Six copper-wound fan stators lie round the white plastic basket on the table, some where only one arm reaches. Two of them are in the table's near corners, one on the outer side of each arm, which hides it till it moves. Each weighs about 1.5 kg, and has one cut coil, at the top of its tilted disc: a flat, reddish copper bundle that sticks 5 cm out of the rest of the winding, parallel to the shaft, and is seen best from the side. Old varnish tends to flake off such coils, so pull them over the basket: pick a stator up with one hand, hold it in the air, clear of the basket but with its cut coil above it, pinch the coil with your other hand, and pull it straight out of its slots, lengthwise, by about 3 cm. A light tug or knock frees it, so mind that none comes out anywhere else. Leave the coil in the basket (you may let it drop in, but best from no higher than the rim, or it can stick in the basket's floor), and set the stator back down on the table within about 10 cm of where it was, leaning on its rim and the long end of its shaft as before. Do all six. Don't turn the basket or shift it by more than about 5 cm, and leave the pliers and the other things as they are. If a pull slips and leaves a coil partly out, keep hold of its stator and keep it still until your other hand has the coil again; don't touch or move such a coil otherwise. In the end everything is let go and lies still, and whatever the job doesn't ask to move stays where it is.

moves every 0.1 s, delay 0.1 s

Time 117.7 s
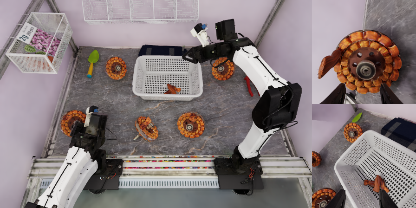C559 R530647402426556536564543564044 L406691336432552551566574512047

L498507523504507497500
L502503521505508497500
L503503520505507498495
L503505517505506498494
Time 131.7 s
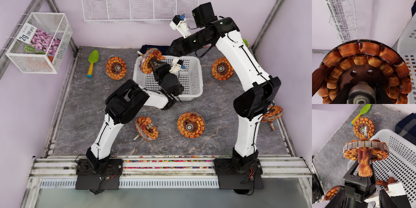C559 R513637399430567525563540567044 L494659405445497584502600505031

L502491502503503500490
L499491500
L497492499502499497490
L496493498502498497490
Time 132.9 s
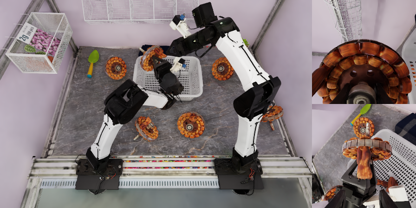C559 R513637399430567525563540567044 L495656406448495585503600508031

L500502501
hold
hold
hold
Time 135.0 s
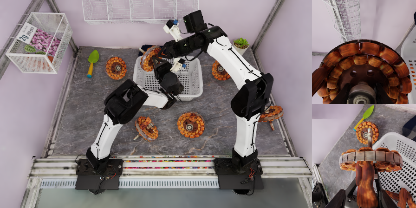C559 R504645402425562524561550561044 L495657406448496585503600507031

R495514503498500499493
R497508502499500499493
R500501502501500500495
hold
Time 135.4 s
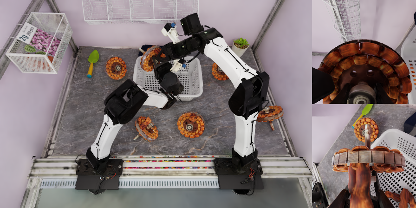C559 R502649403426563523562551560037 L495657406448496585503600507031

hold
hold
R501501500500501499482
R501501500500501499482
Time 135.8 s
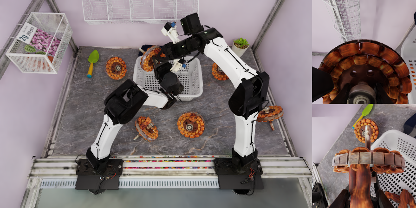C559 R502648403426563523561551561029 L495657406448496585503600507031

R501501500500501499490
R501501500500500499494
R501501500500500500494
R501501500500500500494
R502501499500500499504
R503501498
R507501494
R511501490
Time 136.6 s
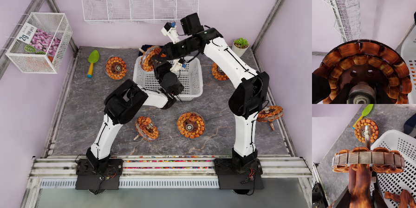C559 R502648403425562523561551561025 L495657406447496585503600507031

R514500487
R516499486
R515498485497500498500
R513498486497500498500 L499500502
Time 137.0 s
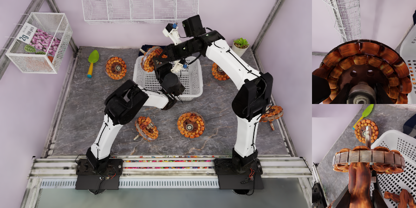C559 R504649402425561525561550561025 L496657405448496585504600507031

R513497485498499498500 L498500502
R511493489
R509490491
R508490492 L502500500
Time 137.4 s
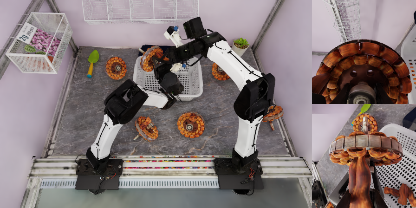C559 R505650400426563523562550560025 L495657406447496585503600506031

R507490492 L502500499
R507490492 L502500500
R507490492
R505491493
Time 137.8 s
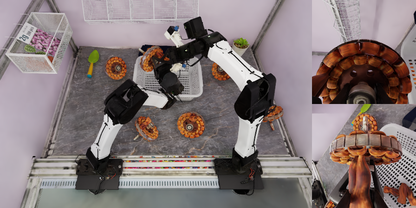C559 R506650399427564523562550560025 L495657406447496585503600506031

R503493496
R500495499
R499497500
R498497501
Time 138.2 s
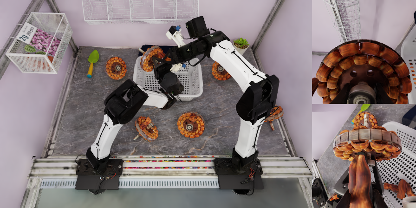C559 R507649398427564523563550560025 L495657406447496585503600507031

R498497501
R498497501
R498497501
R499497501
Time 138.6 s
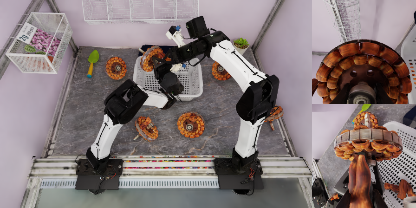C559 R507648397426564522562550560025 L495657406447496585503600507031

R499498502
R499498502
R499498502
R499498502
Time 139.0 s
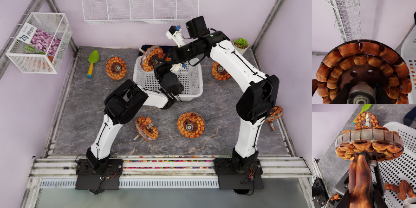C559 R507648398426564522562550561025 L495657406448496585503600507031

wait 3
R509491497
R518482493
R523477491 L493501502
R523473489 L486501505500498501490
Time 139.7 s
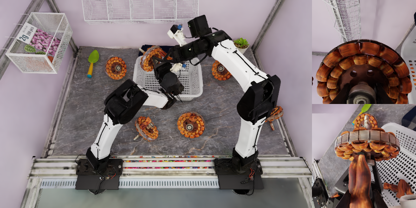C559 R512644398426563524562550560025 L495657406448496585504600507031

R514481489 L475501508500497502490
R507493489 L465501511499495502490
R502503491496498498500 L455502511499493502490
R501505493496499498500 L449500508499492501490
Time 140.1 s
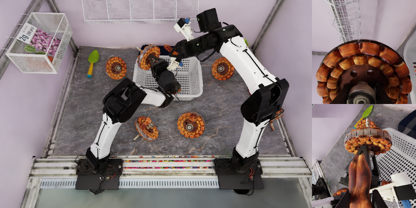C559 R514639397425562525562550561025 L488658410446495584501600507031

R501504494497499499500 L457496504499493500490
R501504495 L457493499500494499490
R500503496 L457492497501494497490
R500503497 L453495495501494497490
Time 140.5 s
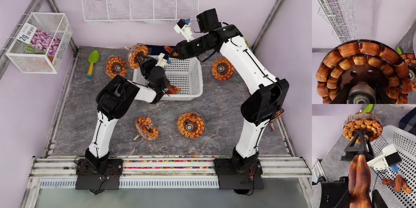C559 R514640396426563523561550561025 L475660414441495581498600505031

R500503498 L465496493501494497490
L460499490501493496490
L456501485501491496490
L449501481501490495490
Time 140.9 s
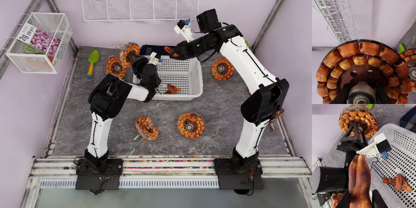C559 R514640395426563523561551561025 L464662415441497581497600502031

L457497481502489494490
R499506502501500500500 L453494478503487493490
R498510505 L450493474504486493490
R498513508503500501500 L445494469503486493490
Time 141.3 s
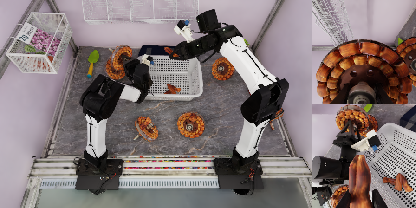C559 R514643395426564522562551560025 L454663413440500580498600499031

R498507508504500502500 L453494471504485493490
R497512509505500502500 L451498468504483493490
R497513510505500502500 L451501464505482493490
R497518510505500502500 L447504458504481493490
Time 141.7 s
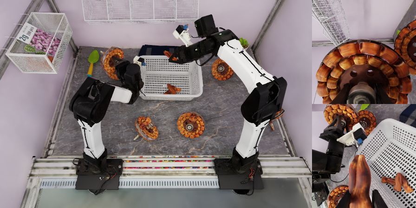C559 R514648396426564522562551560025 L445664411439504579501600496031

R498510510505500502500 L456500462505481494490
R498515510505500502500 L454499459506479493490
R498519511506500503500 L452499455508477492490
R499530511505500502500 L449501447508476492490
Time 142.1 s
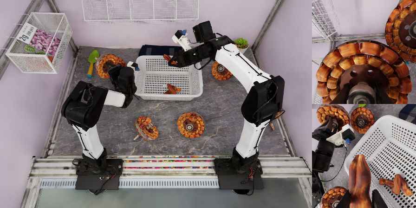C559 R514656397426563522561551561025 L438669405439510579505599491031

R499521511504500502500 L454498453508475494490
R499519513505500502500 L453497450508473495490
R498524514505500503500 L453496447509473495490
R499540511503500501500 L450497439509472494490
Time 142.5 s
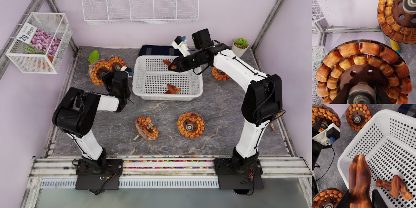C559 R514663398425562523560550562025 L430672397438517576513599489031

R499534510 L454494447509472497490
R499533511 L453494446509470497490
R499535512502500501500 L454495443509470498490
R500543510 L452497436509470497490
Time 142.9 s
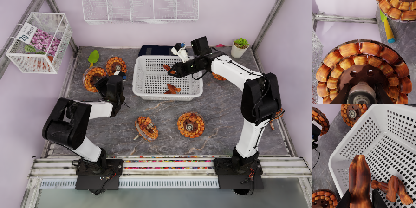C559 R514674399425562522560550562025 L423675387436525573526596490031

R500536509 L456494444508471501490
R500533508499501500500 L454494444508470502490
R499528508 L455495442508470501490
R500532508 L454496437508471500490
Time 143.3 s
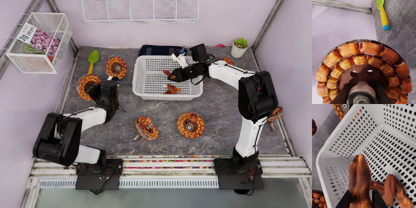C559 R514681399425562522560550562025 L418677379435532569536593491031

R502535505498501499500 L451497433508469500490
R502534503497501499500 L450499433507469501490
R502528503497501499500 L452501436506469502490
R502521503498501500535 L455505438505471500490
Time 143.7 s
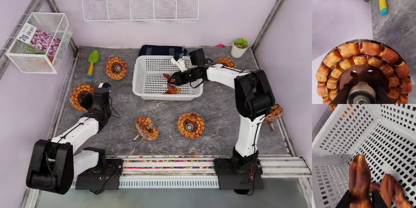C559 R514689399426564521561551561031 L410681364435541564553585498031

R502516503499501500535 L457508439504471499490
R502513503499501500521 L463503451503473503490
R502513503 L466504459502474505490
R501512503 L469505466502476505490
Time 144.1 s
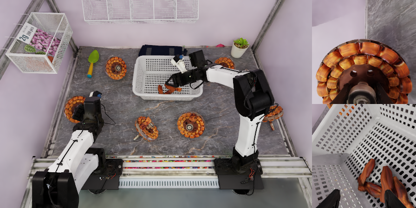C559 R514690399425563521560551561059 L407686354437551559564577502031

R504509501501502495493 L470503471504477506490
R506504499503503491493 L469500474504477507490
R507492492508503486495 L469497479503478511490
R508480487512503483500 L470496483503479514490
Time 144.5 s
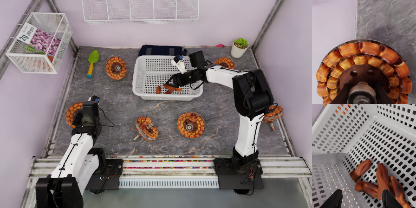C559 R516692400429566523564547560052 L407692350442559557573568503031

R505470474514502483500 L471496484502481517490
R503465468515501484500 L471498484501481517490
R506471466513502484500 L472503482498482517490
R507479464512502484500 L474508478494483515540
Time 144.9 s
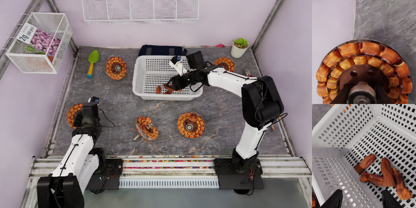C559 R515682390437571532568530567052 L407693351443558558574567506031

R508484463511502484500 L476514473490485514540
R508486460510502484500 L478520468486486513533
R508489474508503488500 L477526461481485514500
R508489474508503489500 L481539452472487511511
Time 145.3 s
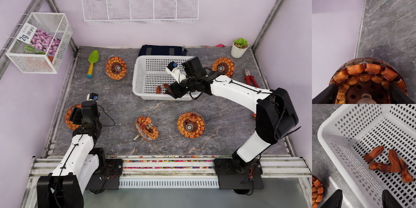C559 R513676376445575538568515572052 L407688356443549566574566516073

R508490471509503488500 L484544447467488510510
R507489462509503487500 L486548442463490509505
R506488472508503491500 L485548444464490509500
R508489475508505491500 L487544443463491509500
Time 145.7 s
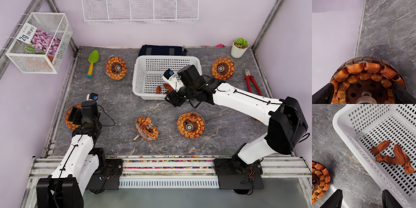C559 R512673365449576541566504575052 L408689354444553564575565512080

R509493473509507491500 L489540442462492509500
R508493465510507489500 L490536441461492509500
R506492459511506491500 L487534438461490511500
R508491464512509492500 L484532436462488513500
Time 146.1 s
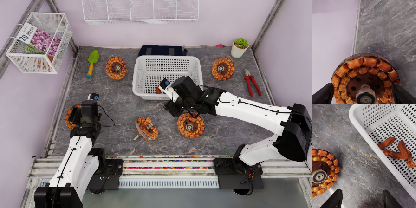C559 R510672353454576546565493576052 L411686352448557563577563507080

R512495480510510494500 L481534438464487515500
R512495482510511494500 L477530438466486517500
R514497479512511495500 L477523442468487519500
R513498469515510495500 L479514445470489519500
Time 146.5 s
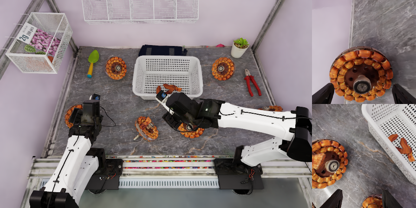C559 R510672343460575552566484574052 L413686348449562560579561504080

R513500465516509496500 L481509449472490520500
R519503472518511496500 L482513451471492516500
R524507477519512497500 L484519453469494512500
R527511479520512497500 L485522455469496508500
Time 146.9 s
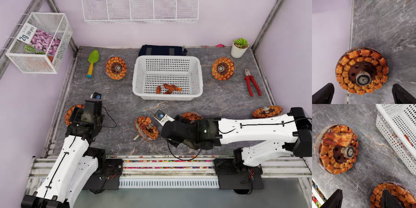C559 R511676328463571560563472572052 L417679347454564562582558502080

R522505491517511499500 L483527457469496510500
R525506496518510499500 L486528461469496509463
R530509496521508499500 L490527465468498507464
R531511494522506497500 L490525468469498507481
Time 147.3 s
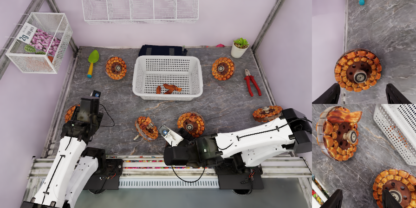C559 R517682320468563571564460565052 L422674347466569564588548495044

R534512497525505496500 L496522474469499504500
R536509504528506497500 L501523477467501501500
R529501508523505499500 L495529475467499505500
R524495512523504500500 L496530479469499504500
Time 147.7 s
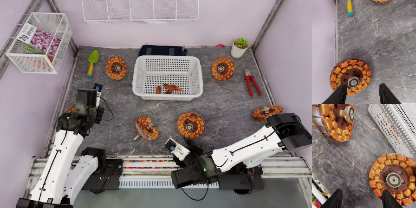C559 R525690316472554580561445558052 L429667351481573565592536486044

R520490516523503502500 L496532482470500504500
R520492515523501500500 L496529485471500504500
R519491516522500498500 L498528490472500504500
R516487517521500498500 L500531492471501503500
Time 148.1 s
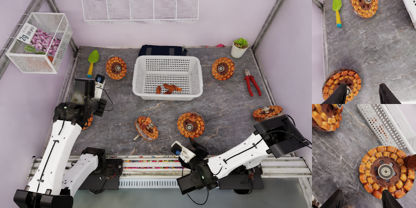C559 R532692320476542588561437547052 L436659356498575566594523477044

R512485516519500499500 L497535491471500505500
R511485514518500498500 L494538491472499507500
R509485512516499498500 L490542489472498508500
R508485512514499498500 L488543489473497510500
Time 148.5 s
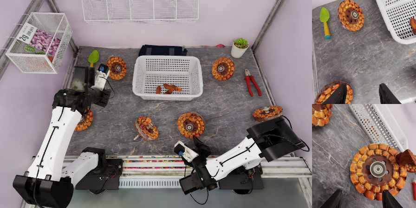C559 R534693322478536591561432541052 L442655362510576564594514469044

R506485510512498499500 L483547485473496512500
R505485509512498499500 L480551484474495513500
R503485507511498499500 L479552485474494514500
R502485507510498499500 L478551487475494515500
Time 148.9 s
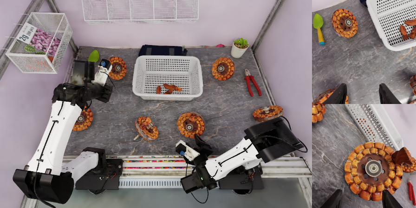C559 R536693323478533592560430539052 L445653364516575564593510465044

R503486507510498499500 L477550489475493515500
R503486507510498499500 L476553486475493516500
R502486505510498499500 L475553487475493516500
R500486505509498499500 L475554488476492516500
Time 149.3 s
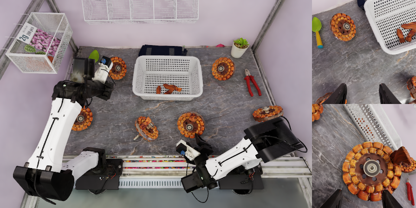C559 R537693324479532592560429538052 L447651366518574565593508464044

R500486505509498499500 L475553490476492516500
R500486504509498499500 L475554489476492516500
R500487504508498499500 L474555487476492517500
R500490503506498499500 L473556485475492517500
